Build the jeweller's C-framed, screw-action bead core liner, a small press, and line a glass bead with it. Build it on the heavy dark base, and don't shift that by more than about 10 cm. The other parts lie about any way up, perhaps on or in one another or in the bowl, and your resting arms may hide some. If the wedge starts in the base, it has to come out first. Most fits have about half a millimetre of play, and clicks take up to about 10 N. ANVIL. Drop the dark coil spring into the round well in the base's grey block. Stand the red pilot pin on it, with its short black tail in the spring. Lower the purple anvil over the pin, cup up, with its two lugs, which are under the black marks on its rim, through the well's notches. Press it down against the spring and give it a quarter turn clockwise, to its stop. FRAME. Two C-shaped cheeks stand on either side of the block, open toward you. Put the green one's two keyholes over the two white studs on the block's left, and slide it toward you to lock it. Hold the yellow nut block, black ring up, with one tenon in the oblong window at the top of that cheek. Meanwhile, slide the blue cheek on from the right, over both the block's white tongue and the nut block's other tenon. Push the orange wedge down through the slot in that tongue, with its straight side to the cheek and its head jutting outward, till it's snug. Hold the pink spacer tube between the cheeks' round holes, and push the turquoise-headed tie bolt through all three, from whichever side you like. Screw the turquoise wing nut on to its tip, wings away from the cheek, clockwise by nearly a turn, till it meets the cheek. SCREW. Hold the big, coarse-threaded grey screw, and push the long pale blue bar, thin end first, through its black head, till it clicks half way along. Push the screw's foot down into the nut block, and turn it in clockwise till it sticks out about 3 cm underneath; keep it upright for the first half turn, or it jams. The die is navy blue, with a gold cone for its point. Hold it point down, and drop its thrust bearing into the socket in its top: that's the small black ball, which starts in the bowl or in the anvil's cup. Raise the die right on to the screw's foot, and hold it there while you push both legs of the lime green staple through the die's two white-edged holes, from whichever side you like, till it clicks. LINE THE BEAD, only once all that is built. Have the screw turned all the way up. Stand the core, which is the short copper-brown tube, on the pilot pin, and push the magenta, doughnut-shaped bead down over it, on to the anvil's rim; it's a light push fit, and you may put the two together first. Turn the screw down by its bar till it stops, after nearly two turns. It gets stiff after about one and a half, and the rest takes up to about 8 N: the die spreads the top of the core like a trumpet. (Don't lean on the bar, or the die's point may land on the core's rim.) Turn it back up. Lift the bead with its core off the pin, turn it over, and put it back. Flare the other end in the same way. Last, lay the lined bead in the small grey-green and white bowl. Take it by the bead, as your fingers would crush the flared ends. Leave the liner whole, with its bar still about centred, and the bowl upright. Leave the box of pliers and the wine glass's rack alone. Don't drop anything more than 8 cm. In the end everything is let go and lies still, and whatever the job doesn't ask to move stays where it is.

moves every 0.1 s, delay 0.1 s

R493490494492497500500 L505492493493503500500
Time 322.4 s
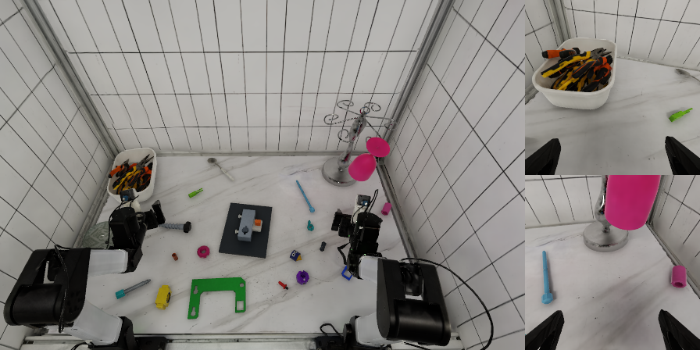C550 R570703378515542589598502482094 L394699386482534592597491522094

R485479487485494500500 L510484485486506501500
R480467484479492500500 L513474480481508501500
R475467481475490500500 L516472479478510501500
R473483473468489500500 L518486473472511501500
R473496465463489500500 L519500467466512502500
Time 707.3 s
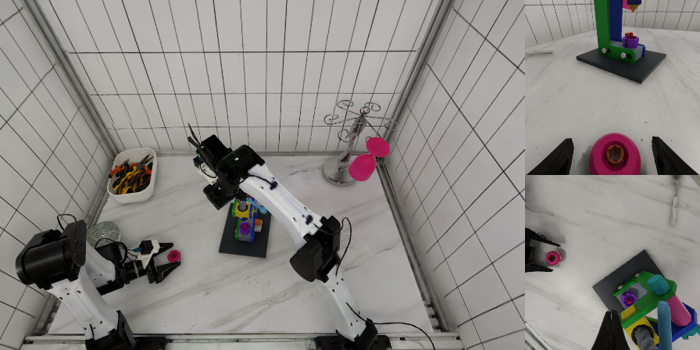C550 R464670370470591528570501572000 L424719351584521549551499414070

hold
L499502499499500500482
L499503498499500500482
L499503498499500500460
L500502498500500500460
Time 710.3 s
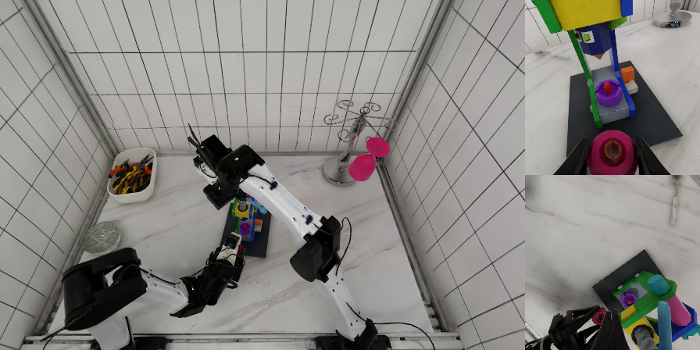C550 R464670370470591528570501572000 L475708353529535589594510466041

L508474516511480486490
L508477513510483487490
L504479509509487489490
L500480510507489491490
L498481511506491492490
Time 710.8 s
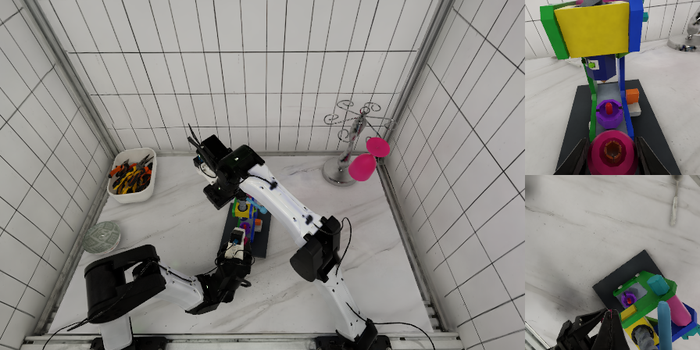C550 R464670370470591528570501572000 L478705357518527595598504480041

L499482513506492493490
L500484513505493494490
L499485514505493495490
L499484513505494495490
L500485509505495495490
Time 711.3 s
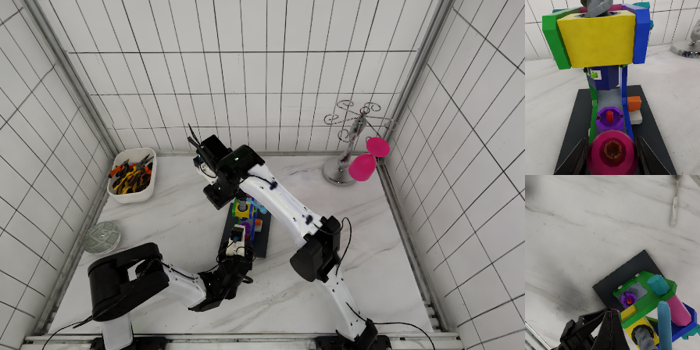C550 R464670370470591528570501572000 L479704360516525595599502483041

L500486507505495495490
L501486505504496496490
L501486505504496496490
L501485505504496496490
L500485505504496496490
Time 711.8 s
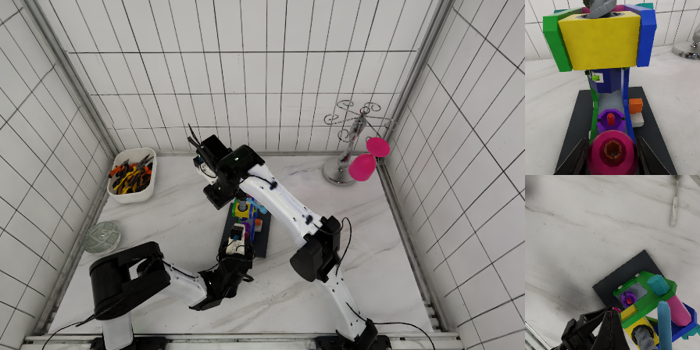C550 R464670370470591528570501572000 L479704361516525596599502484041

L499487505504496496490
L498490503503496497490
L497493502503497498490
L498495501
L499498500
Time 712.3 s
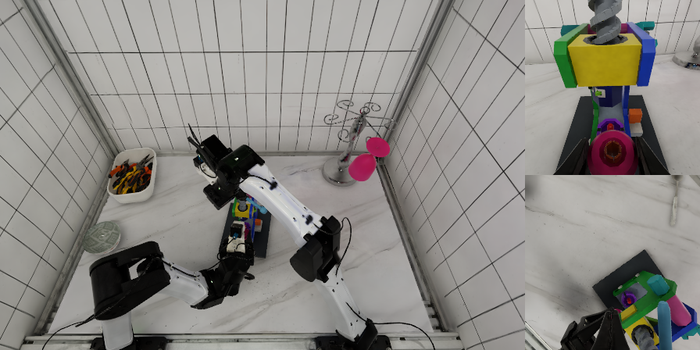C550 R464670370470591528570501572000 L479701362513521597599499487041

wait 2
L500502499
L500502499
L500502499
L500502499
L500502499
L500502499
L500502499
L500502499
L500502499
L500502499
L500502499
L500502499
L500503505
L501503511
L501503516
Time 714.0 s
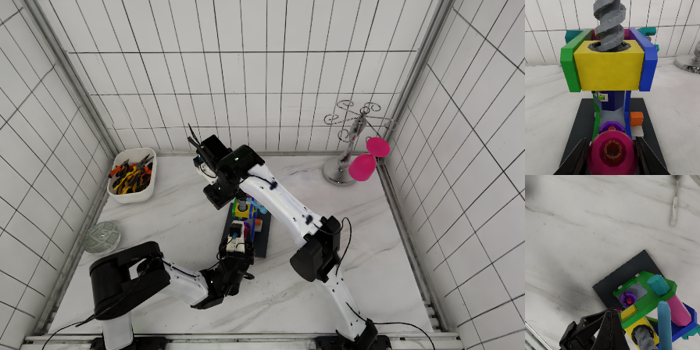C550 R464670370470591528570501572000 L478700363513520597599499487041

L503501519499500499490
L507496519
L508494517500501497490
L507497514
L505499510
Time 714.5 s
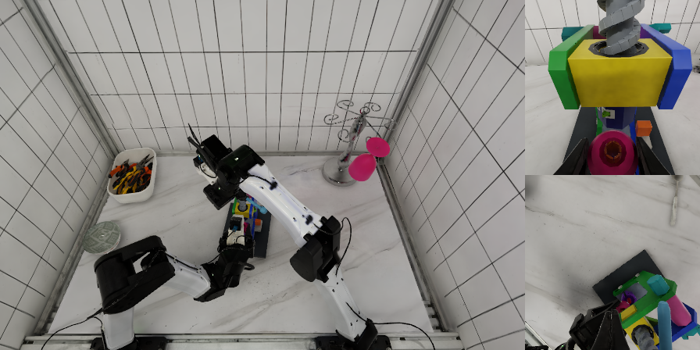C550 R464670370470591528570501572000 L478701368511521597599498489041

L506499510
L506499510
L506498512
L505498512
L504498509
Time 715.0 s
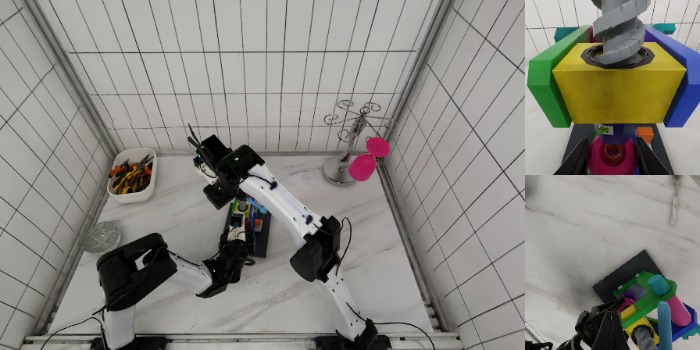C550 R464670370470591528570501572000 L479702371512521597599498488041

L504498507
L504499505
L504499505
L504498505
L504498505
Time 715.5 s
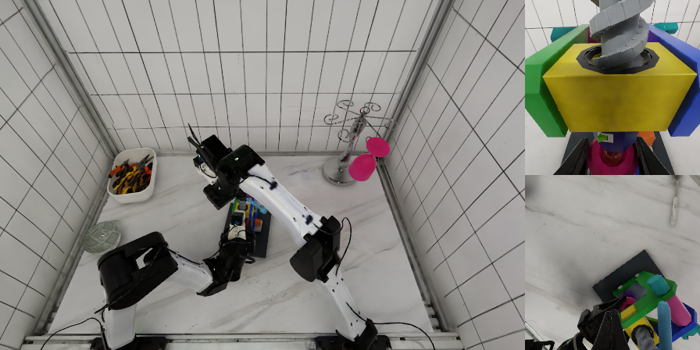C550 R464670370470591528570501572000 L479702372512522597599499488041

L503498504
L502500502
hold
hold
hold
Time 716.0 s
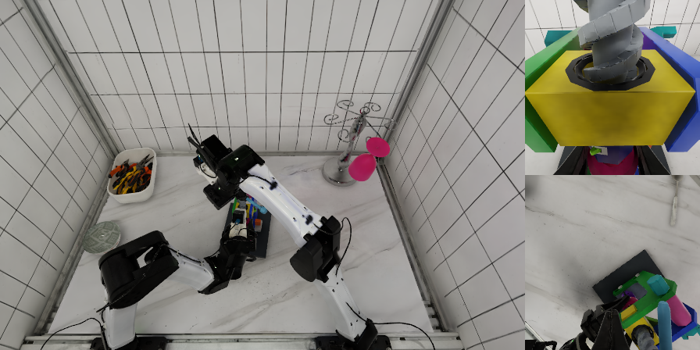C550 R464670370470591528570501572000 L480701373513522597599498488041

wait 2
L500501500
L499503500
L499505500
L500505500
L500504500
L500503500
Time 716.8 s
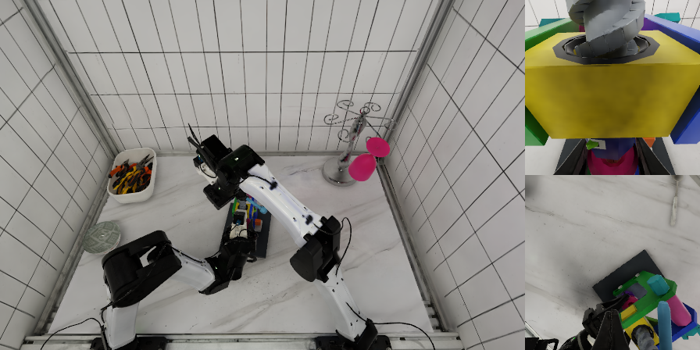C550 R464670370470591528570501572000 L480704373512523597599500488041

L500503500502500498490
L500503500502500498490
L500504499
L499505499
L499503499
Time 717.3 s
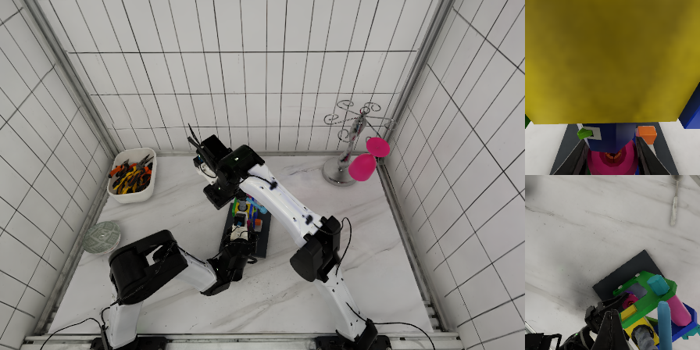C550 R464670370470591528570501572000 L480706373512522597599499487041

L498506498
L498507498500500500490
L497507498
L497508497499501501490
L496511496498501502490
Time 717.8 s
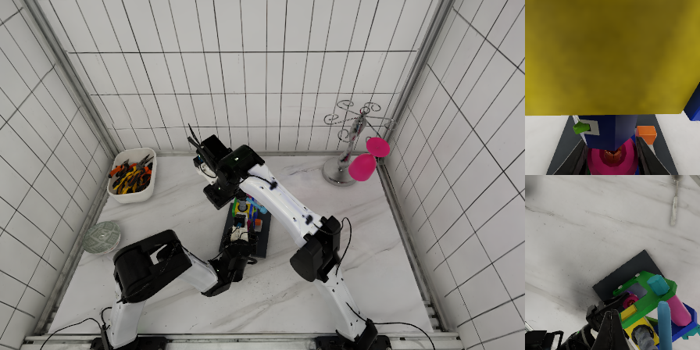C550 R464670370470591528570501572000 L480707373513521597599498488041

L496511496498501502490
L496510496498501502490
L496510496498501502490
L496511496498500502490
L496510496498500502490
L496510496498500502490
L496510496498501503490
L497509497498501502490
